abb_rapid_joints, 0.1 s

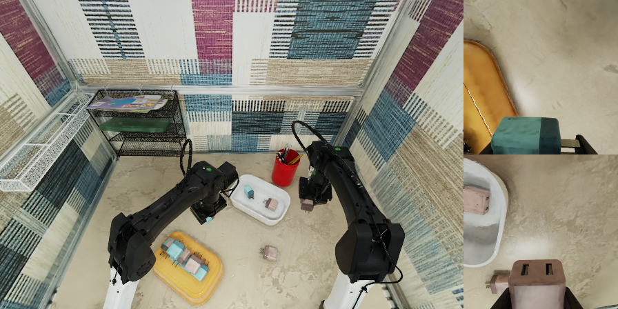R joints 0 108 106 -86 0 15, 356 -306 170, 2 0 -100, -26 -97 -1, 41. L joints -41 123 120 -88 -8 -82, 323 52 140, 7 10 -99, 65 -76 -3, 60. Camera -44 -18 840, 69 -2 -73, -2 -100 1
T_ROB_R: MoveAbsJ [0.1,107.6,105.8,-86.2,-0.3,14.8], vmax, fine, tool0;
T_ROB_R: g_MoveTo 40.6;
T_ROB_L: MoveAbsJ [-41.0,122.7,120.2,-87.8,-7.8,-81.8], vmax, fine, tool0;
T_ROB_L: g_MoveTo 60.4;

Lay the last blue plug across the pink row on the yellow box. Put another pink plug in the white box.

T_ROB_R: MoveAbsJ [3.7,111.6,111.4,-87.6,-0.4,29.6], vmax, fine, tool0;
T_ROB_R: g_MoveTo 0.0;
T_ROB_L: MoveAbsJ [-43.7,115.1,115.6,-90.6,-8.4,-88.0], vmax, fine, tool0;
T_ROB_L: g_MoveTo 19.5;
